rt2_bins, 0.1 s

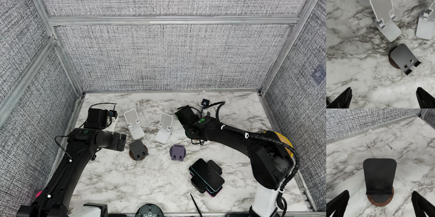R 413 -123 152, 73 -34 -59, -43 -90 -2, 92. L 287 267 184, 49 -10 -87, -22 -98 -1, 91. Camera -140 57 896, 64 0 -77, -1 -100 -1

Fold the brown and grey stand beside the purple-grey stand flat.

0 128 128 128 128 128 128 0 128 129 128 128 128 129 0
